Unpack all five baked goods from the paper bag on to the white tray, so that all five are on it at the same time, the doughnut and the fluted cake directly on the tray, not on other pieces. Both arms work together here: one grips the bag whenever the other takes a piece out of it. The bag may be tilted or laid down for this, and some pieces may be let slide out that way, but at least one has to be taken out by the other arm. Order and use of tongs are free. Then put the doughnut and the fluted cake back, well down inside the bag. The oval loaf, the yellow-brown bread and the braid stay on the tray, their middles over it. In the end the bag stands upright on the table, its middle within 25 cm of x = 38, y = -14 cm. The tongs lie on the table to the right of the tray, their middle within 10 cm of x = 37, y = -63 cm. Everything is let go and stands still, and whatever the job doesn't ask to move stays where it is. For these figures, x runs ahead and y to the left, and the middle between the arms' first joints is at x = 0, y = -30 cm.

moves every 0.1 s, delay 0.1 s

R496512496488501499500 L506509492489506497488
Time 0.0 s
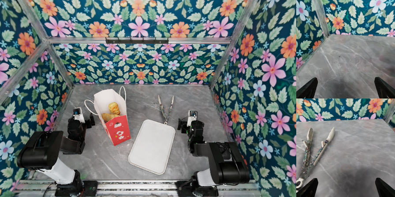C551 R562702373501542591600502498094 L400697377477523595597506522093

R492524492476502498500 L511518483478512494488
R482518498468502497494 L512488479476517490473
R477506504466504497494 L510459479478519488479
R474499507466504498492 L511436489477519490480
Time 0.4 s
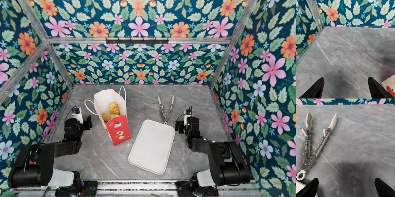C551 R555705375499562579600500501088 L401690374489536593599502511061

R474503504463505498495 L516436494473520493490
R476512498459505497494 L524446500468523496494
R476512495458505497500 L527450502468525498500
R475506497461505497493 L538460504471533503500
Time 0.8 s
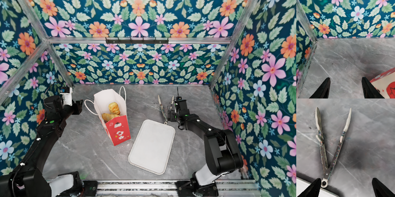C551 R542701384499582557600501501081 L404658380507548587600499492051

R474501500463505497495 L548466505476540506500
R477499506473505499500 L559488501481547510500
R481498509481504500500 L566504497485552512500
R492502498487504500500 L567516494488554514500
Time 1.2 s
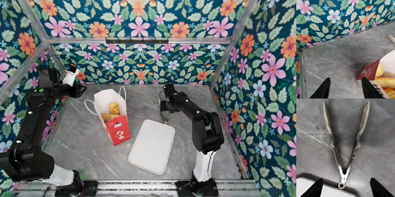C551 R532699393500593537600501498077 L417646388533563570589504454051

R499503492491503499500 L564516494490554515500
R502504488493502499500 L552508500497546514500
R501502491495501499500 L540502503502537512500
R500501493496501499500 L522501496502524507500
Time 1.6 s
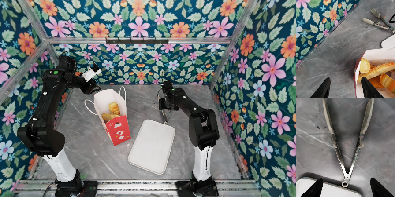C551 R532699393501595532600501496077 L435649393550572547557513419051

R500501495496501499500 L511500492501514503500
R500500496 L504501489499508501500
R500500499 L503500491499505499500
L503499493498504499500
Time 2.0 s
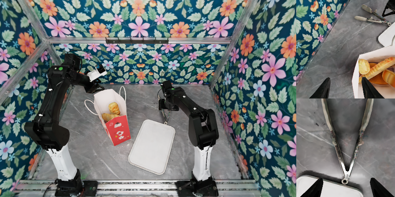C551 R532699391501596529600500496077 L437649393552574543548517414051

L503498493498503498500
L502498495499502498500
L501499497
hold
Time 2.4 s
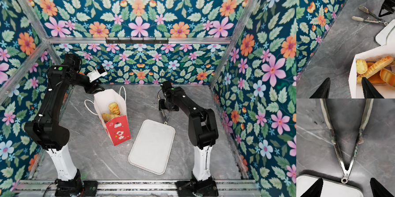C551 R532700391502596528600499495077 L438649391554573541546515413051

hold
hold
hold
hold
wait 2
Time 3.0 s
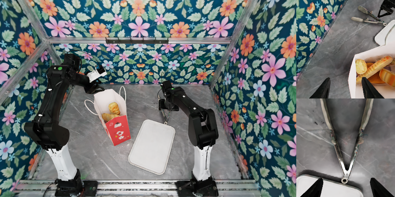C551 R532700391502596529600500495077 L438649391554573541546515412051

hold
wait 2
R499514510503500501500 L503504506502499500500
R498528520505501502500 L505510511504499500500
R500544522504501501500 L510523513503498499500
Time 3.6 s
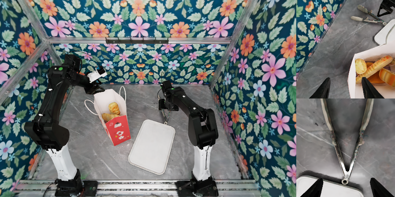C551 R531701394501595531600501495077 L437652391554574540546513412051

R503555516500501500500 L514529514502498498500
R505548507498501499500 L514525509501497498500
R507536503497501499500 L513518506500498499500
R507518501499501499470 L508504505502498499477
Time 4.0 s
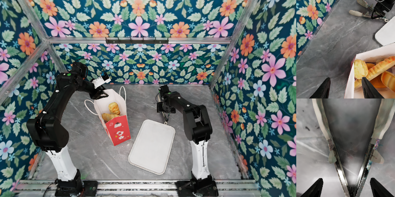C551 R530716397501596529600500495077 L441664392555575536547508412051

R507509499500501500470 L504498504503498500477
R505506498500501500484 L503498504502498500488
R505507496 L503499504
R505507496 L502499503
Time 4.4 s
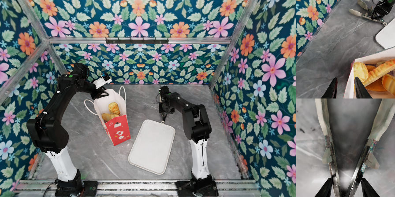C551 R531717398501595530600500495048 L441664393556574538548508413029

R505507496 L502499503
R505507495498500500476 L502499502501499501482
R505506495498500500476 L501500502501499501482
R504506494497500500486 L500500502501499501491
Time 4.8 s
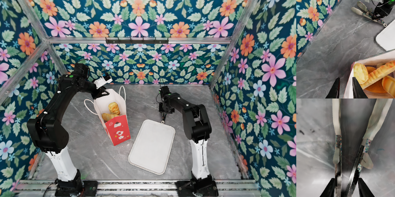C551 R532718398502595531600500494025 L442664393556574538548509413012

R500501496 L498500502
R499500497 L497500501
R499500497 L498500501
R499500497499499500485 L498500500500500501489
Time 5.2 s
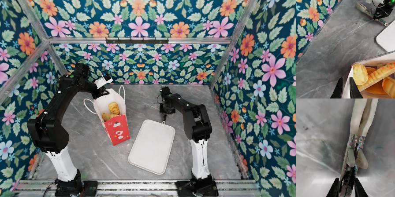C551 R532718398502595530600500493024 L442664393555574539549509413012

R499500497499499500485 L499499500500500501489
R499500498499499500487 L500500501500501501491
R498500498499499500490 L501501501500501500492
R499500498499499500490 L500501501500501500492
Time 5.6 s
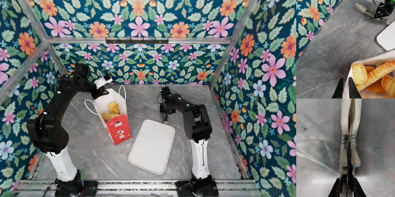C551 R533718398502595530600500493020 L442664393555574539550509414009

R499500498499499500490 L500501501
L502495490498501500492
L503490479496501500492
R501490497498500500490 L501472473497503501492
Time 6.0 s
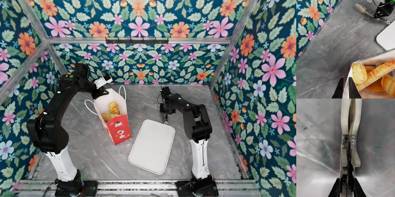C551 R533718398502595530600500494020 L442663392554574539550509414008

R503480495497500499490 L500454470499506502493
R513465491499500500490 L500433482512505508494
R521453488502500501490 L501421498525503512500
R539456476506501502490 L508435511529500514500
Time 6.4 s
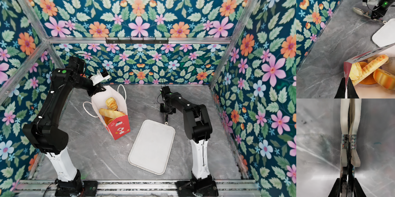C551 R534716393502597523600499496020 L441646389550574545545522414003

R553463469510501502490 L513445519530499515500
R561474462510501501490 L518454524532497515498
R561481465511500501490 L520451529537496514498
R556487473512499500490 L522453529540495513498
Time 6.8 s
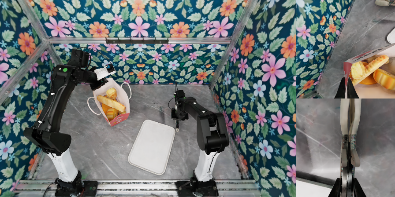C551 R554711375501598521600501492020 L448638394539570560537548420003

R553491477514498499490 L523453526541495512498
R536502494513498498490 L527455531543494511498
R520512507513497497490 L532454538545494510498
R507513516511497498490 L537459543546494509498
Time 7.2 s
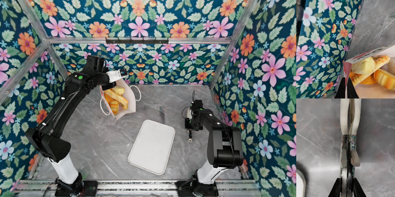C551 R568714363501597522600501491020 L460639399530558576525572435003

R502512515508498498490 L540461544547493508498
R503505516507500498514 L541472541547493508498
R502503515506500498513 L543484538546492508498
R503501513506501498533 L541501527542493509498
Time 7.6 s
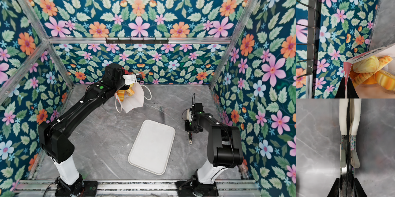C551 R568718364501597525600501493032 L475644408524536590512591461003

R503498512506501499524 L539507517540494509498
R503498511505501498522 L527501503535495507498
R503498511505501498510 L516492494531496504498
R503492504502501498505 L507477489527496501498
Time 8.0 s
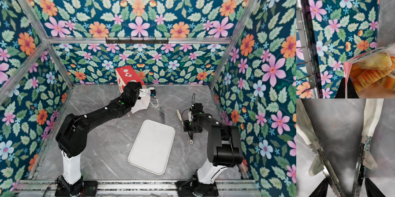C551 R568718365500596527600501494064 L489662409522521595494598480003

R502486495499501499500 L505471487525496500498
R501474491 L505466486525496499498
R501460491 L504466485524496499498
R496446501505501501500 L508470482523497499498
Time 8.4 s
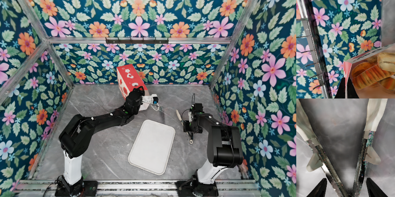C551 R568716362500597523600501494064 L491663405521509597487599493003

R491439508510501503500 L508475482521498500498
R476445512515502507500 L506480485518499500498
R463452515518503511500 L504483488515499501498
R452460517521504515500 L500480494512498499498
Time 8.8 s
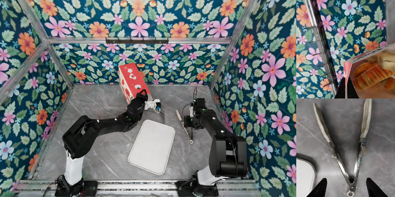C551 R563700365497594535600505495064 L495665400522502598480598503003

R448466519523506517500 L498477496511498496498
R448470518524508518500 L495478503505499495498
R448469520524509519500 L494482508499500496498
R449465523526509521500 L489482516493500493498
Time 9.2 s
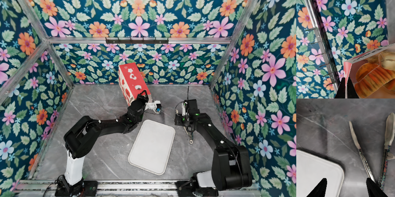C551 R545695367485585551598520496064 L495666400521502598477597503003

R450461525527510521500 L486476522489500490498
R451459524528511522500 L481462527490499484498
R451456525529511522500 L479456527490499482498
R452454525529512523500 L482443521496499481498
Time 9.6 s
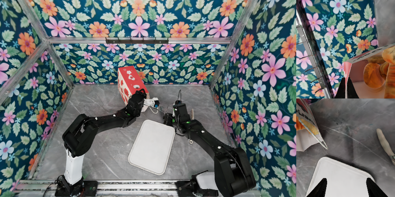C551 R528692370473571566593537499064 L490668408519518596481597486003

R452451526530513524500 L486434516501499480498
R446458529527512523500 L492443507504499484498
R441468530523511522500 L496450501506500487498
R448480527516509518506 L498454498508501489498
